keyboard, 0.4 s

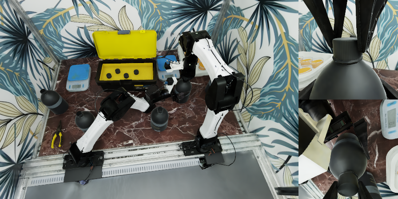R 177 651 517, 0 100 -1, 20 0 98, 29. L 179 724 516, 94 -18 29, 30 -1 -95, 86. Camera 852, -2 86 51, 100 2 0

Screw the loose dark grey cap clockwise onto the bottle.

R> f3 w2 e15 x11 L> d1 r1 s1 x4
